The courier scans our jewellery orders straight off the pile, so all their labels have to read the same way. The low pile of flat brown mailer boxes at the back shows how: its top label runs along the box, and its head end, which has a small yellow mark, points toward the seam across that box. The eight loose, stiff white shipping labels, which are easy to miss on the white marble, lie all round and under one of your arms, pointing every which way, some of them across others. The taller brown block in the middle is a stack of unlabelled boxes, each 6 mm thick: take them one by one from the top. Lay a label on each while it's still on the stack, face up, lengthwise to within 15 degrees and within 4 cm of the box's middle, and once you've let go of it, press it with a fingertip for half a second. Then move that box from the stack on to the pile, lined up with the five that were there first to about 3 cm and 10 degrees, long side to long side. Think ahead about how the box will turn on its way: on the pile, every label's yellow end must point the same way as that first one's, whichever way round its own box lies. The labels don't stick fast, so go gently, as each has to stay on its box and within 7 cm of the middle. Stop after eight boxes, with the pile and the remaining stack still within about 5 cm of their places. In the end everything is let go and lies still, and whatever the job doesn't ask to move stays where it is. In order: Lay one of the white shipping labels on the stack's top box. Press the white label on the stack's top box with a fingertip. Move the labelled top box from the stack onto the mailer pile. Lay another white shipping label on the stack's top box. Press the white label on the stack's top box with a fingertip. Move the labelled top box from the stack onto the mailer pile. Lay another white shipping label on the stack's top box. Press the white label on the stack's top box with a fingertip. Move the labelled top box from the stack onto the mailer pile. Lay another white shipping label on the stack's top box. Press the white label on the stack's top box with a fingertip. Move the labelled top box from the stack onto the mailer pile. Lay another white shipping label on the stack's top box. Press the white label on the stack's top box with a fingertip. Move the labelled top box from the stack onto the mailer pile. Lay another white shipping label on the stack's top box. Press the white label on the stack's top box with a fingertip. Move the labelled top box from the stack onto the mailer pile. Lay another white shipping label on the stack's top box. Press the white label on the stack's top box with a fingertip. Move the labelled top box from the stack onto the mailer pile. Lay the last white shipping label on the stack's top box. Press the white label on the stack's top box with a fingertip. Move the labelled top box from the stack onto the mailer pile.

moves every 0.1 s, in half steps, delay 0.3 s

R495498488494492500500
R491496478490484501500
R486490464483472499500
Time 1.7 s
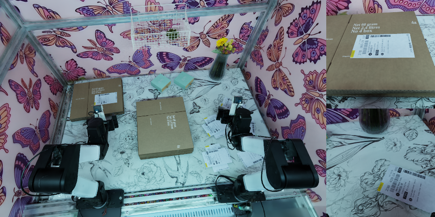C558 R579695370506541591600502493094 L416698363478540589598507521095

R481488458477460499500
R472494452472452499500
R467498452468446497500
R461498452468444494500
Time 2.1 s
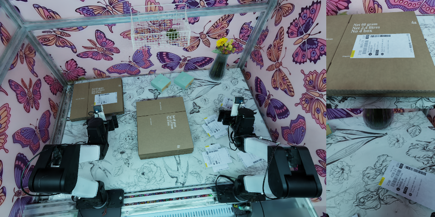C558 R579693365496547588600502503094 L416698363478540589598507521095

R460498447468442494500
R460500442466442493500
R463500439468442492500
R462498437469442490500
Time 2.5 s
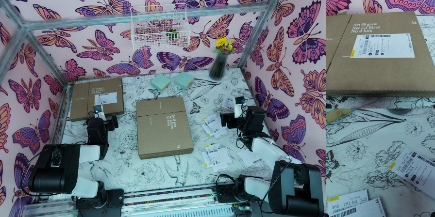C558 R577692360481559579597502523094 L416698363478540589598507521095

R463498436471442489500
R466502433472442487500
R469506434471444486500
R469512431471444486500
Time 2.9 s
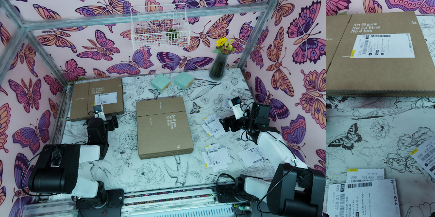C558 R573691353466572561587501549094 L416698363478540589598507521095

R470510432472444485500
R473506432474446483500
R470504432475444482500
R473506432477446478500
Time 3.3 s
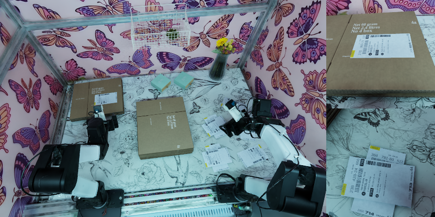C558 R571693346461581544575500566094 L416698363478540589598507521095

R479508433477446475500
R483508431478448474500
R486506434480448472500
R487504436481450471500
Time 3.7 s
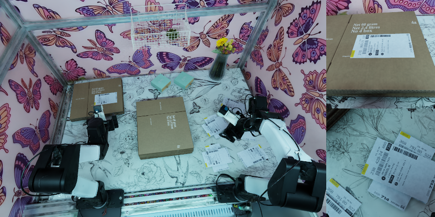C558 R567694337461589524553501585094 L416698363478540589598507521095

R490504436483450470500
R491504437484450468500
R494502437486450470500
R496500439490452468500
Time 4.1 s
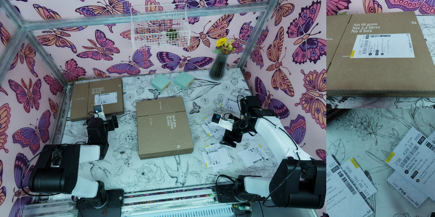C558 R564695330470595510530500595094 L416698363478540589598507521095

R497496440493454469500
R502494452494466476500
R505496452492470477500
R506500454494474479500
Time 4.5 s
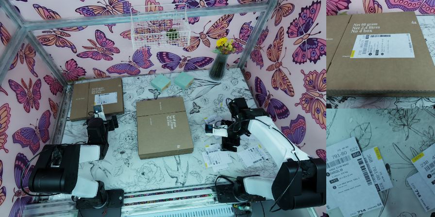C558 R561696324481598502509500600094 L416698363478540589598507521095

R504502451494472479500
R506502456492478483500
R509502459492484486500
R509502459492486486500
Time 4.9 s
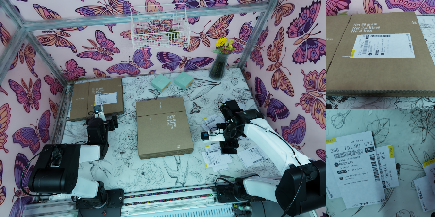C558 R560696320490599501494498600094 L416698363478540589598507521095

R507504458493486487500
R506502456493486487500
R507502461492490488500
R510500466492494491500
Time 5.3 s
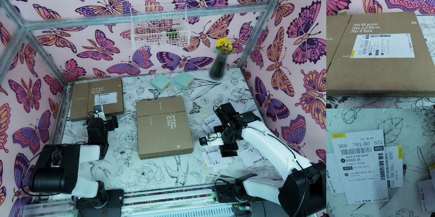C558 R559696318495600501486498599094 L416698363478540589598507521095

R513502472490498493500
R511502474492498494500
R511502474490498495500
R510500475490498495500
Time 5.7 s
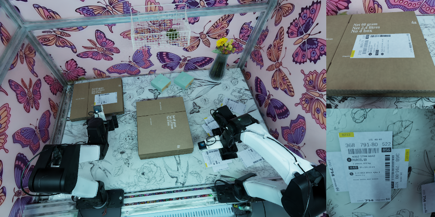C558 R559696316498600502482498598094 L416698363478540589598507521095

R508500479493500495500
R505500485
R503500492
R502500496
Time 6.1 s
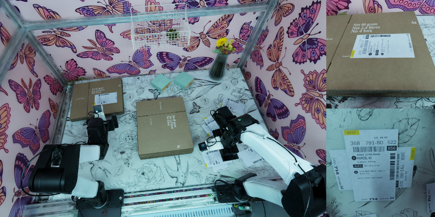C558 R560696314499600499481501598094 L416698363478540589598507521095

hold
hold
hold
R499518501
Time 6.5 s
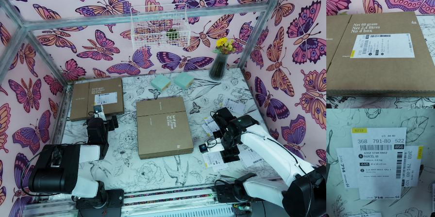C558 R560696313500600498481502598094 L416698363478540589598507521095

R499536499500498500500
R497550500
R495548507
R492542515506498503500
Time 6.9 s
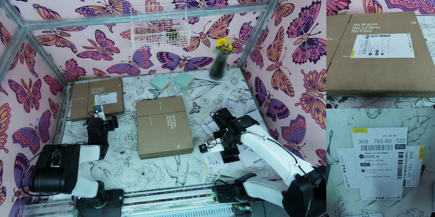C558 R561699311501600496482504598094 L416698363478540589598507521095

R492534518506498503500
R492528518506498503500
R492524515506498503500
R494522514
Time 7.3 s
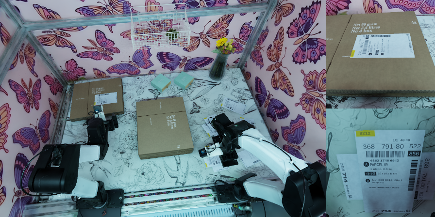C558 R561705310501600496481504598094 L416698363478540589598507521095

R495522513
R495522513
R495522510
R495516510
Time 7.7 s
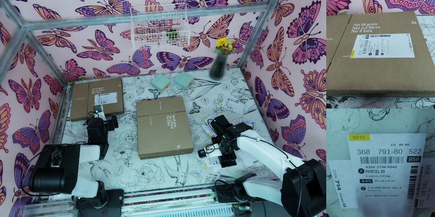C558 R561709311501600497481503598094 L416698363478540589598507521095

R495510510
R495506510
R497504508
R497504506
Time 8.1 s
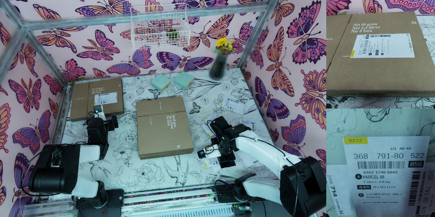C558 R560711311500600497481503598094 L416698363478540589598507521095

R498504504
R498502504
hold
hold
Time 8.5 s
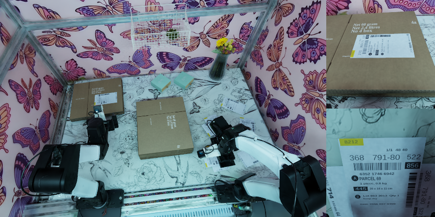C558 R560711312500600498481502598094 L416698363478540589598507521095

hold
hold
R500510500
R500522500
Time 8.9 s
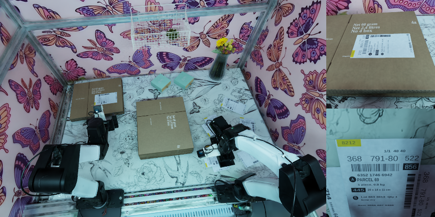C558 R560711312500600498480502598094 L416698363478540589598507521095

R501528499
R500530500
R497526506
R497524508
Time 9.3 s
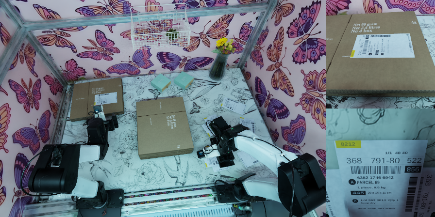C558 R560715311501600497480503598094 L416698363478540589598507521095

R497522508
R498522507
R498522507
R500520503
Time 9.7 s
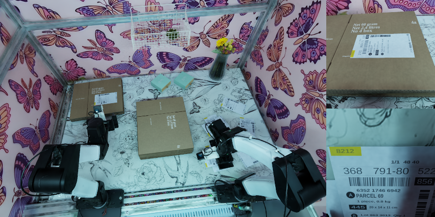C558 R560718311501600497480503598094 L416698363478540589598507521095

R500516503
R498510504
R500506503
R500504503
R500500503
R500498503501500501495
R500496503501500501495
R498496504501500501494
R499496501501500501494
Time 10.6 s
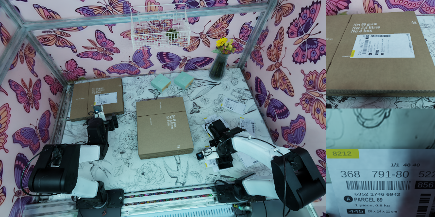C558 R560718311500600497480503598092 L416698363478540589598507521095

R499496501500502500494
R500496500499502501494
R500496500499502501494
R500496500499502501494
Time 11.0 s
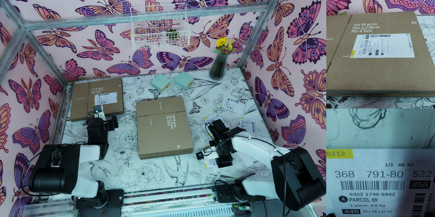C558 R560718312500600498480502598084 L416698363478540589598507521095

R499496499499500501494
R499496499499500501494
R499496499499500501494
R497496500500500500495
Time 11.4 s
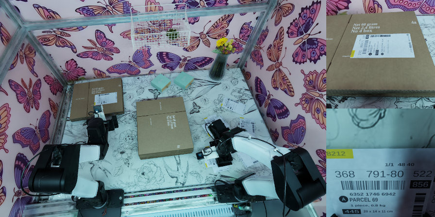C558 R560718312500600498480502598076 L416698363478540589598507521095

R499498501501500501495
R497504503501500501507
R497508506
R497508506
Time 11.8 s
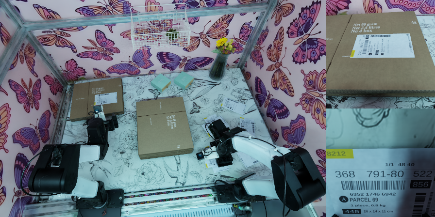C558 R560718311500600497480503598076 L416698363478540589598507521095

R497510506
R498514504
R497516503
R500500500
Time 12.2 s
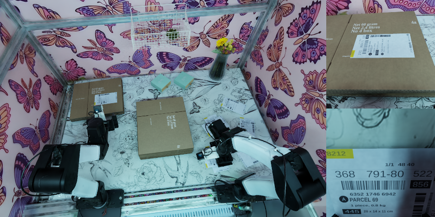C558 R560718311500600497480503598076 L416698363478540589598507521095

hold
hold
hold
hold
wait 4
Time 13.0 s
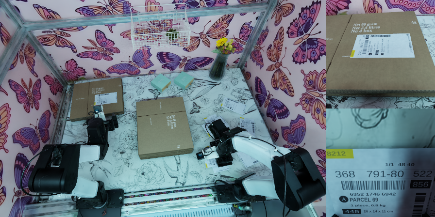C558 R560718312500600498480502598076 L416698363478540589598507521095

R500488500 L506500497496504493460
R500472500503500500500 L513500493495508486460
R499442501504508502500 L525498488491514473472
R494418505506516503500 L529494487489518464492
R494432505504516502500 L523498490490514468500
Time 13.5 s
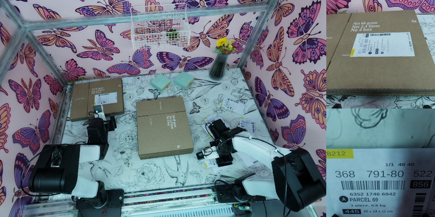C558 R560717311500600498480502598076 L417699362480542589598505519057

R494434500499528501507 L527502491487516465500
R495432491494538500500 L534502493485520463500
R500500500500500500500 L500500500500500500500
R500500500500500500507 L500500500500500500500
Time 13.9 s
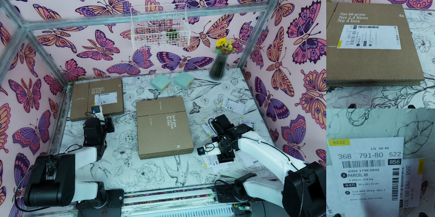C558 R559706314497600503486496599072 L421699360493548587599492512049

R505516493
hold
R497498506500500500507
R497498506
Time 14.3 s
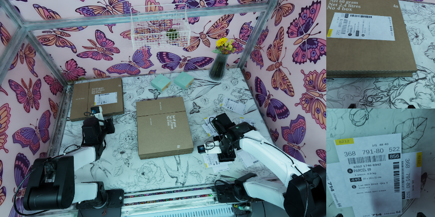C558 R559704313498600502490498599068 L421700359497551586599487511049

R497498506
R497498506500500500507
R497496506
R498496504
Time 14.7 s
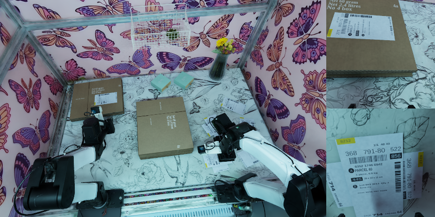C558 R559704313498600502490498600065 L421700359497551586599487511049

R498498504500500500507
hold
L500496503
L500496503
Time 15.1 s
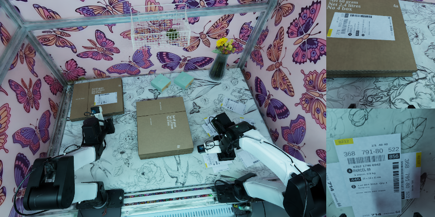C558 R559704313498600502490498599062 L421701359497551586599487511049

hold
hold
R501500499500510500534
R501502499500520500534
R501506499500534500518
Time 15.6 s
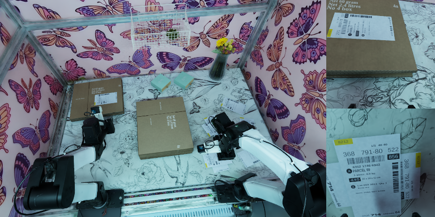C558 R559704313498600502490498600069 L421700359497551586599487511049

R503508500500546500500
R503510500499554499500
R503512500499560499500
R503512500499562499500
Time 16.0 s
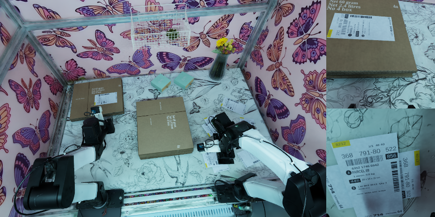C558 R559704314498600502505498600094 L421700359497551586599487511049

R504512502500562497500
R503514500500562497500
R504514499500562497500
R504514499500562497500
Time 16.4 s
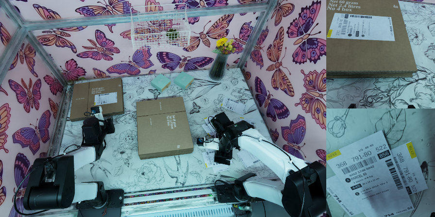C558 R559705314498600501529500596094 L421700359497551586599487511049

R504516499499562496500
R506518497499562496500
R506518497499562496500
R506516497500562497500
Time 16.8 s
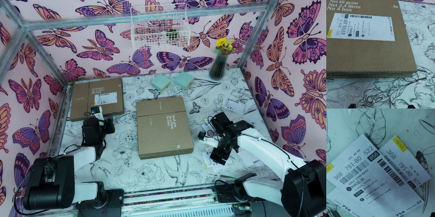C558 R559705314498600500555501583094 L421700359497551586599487511049

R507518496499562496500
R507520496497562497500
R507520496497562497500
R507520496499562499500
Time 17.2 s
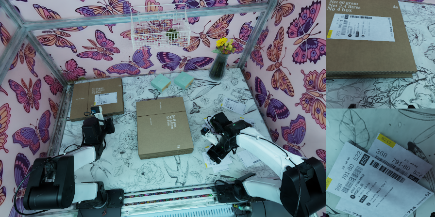C558 R559706314498600500579502561094 L421700359497551586599487511049

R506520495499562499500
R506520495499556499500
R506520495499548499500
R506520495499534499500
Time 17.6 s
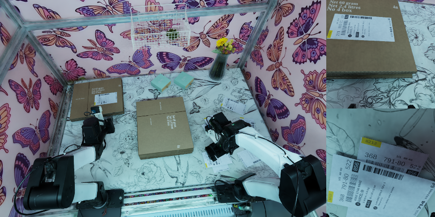C558 R559707314498600499593502538094 L421700359497551586599487511049

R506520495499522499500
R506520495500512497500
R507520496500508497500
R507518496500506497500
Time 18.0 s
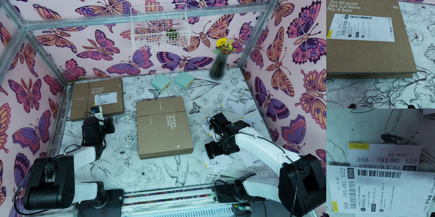C558 R559708314498600499597502524094 L421700359497551586599487511049

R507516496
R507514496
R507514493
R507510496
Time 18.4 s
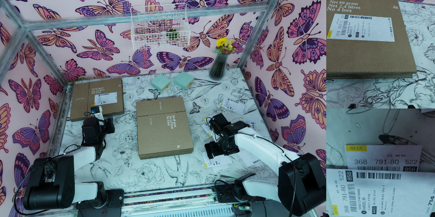C558 R559709314498600499598502522094 L421700359497551586599487511049

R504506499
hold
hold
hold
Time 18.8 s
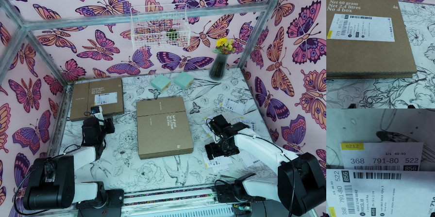C558 R560711313498600499598502520094 L421700359497551586599487511049

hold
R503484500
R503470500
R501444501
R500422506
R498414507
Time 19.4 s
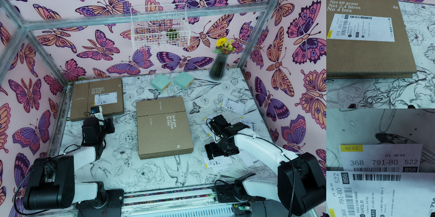C558 R560711313499600498598502520094 L421700359497551586599487511049

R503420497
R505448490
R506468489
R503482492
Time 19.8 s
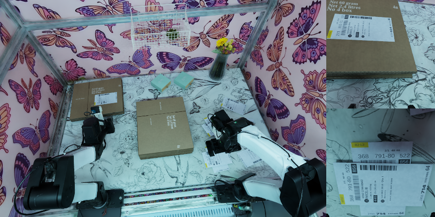C558 R559700315498600500598502520094 L421700359497551586599487511049

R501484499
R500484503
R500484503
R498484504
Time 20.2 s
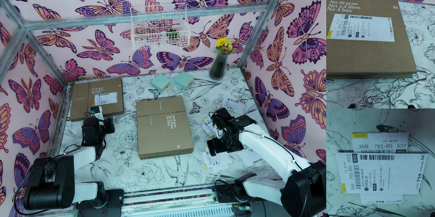C558 R560698313499600498598501520094 L421700359497551586599487511049

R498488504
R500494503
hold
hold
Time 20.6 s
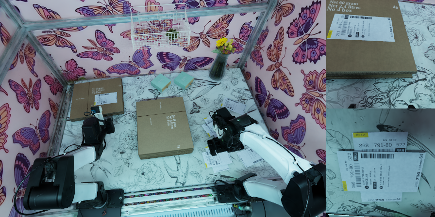C558 R560696314499600499598502520094 L421700359497551586599487511049

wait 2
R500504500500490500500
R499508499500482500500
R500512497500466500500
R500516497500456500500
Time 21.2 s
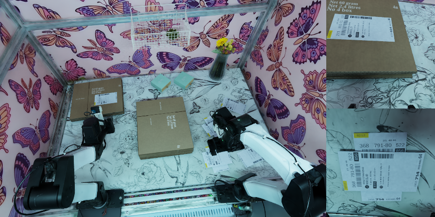C558 R560696314499600499598501521094 L421700359497551586599487511049

R500520497500448500500
R502524496500444500500
R502526493499442499500
R500526494499440499500
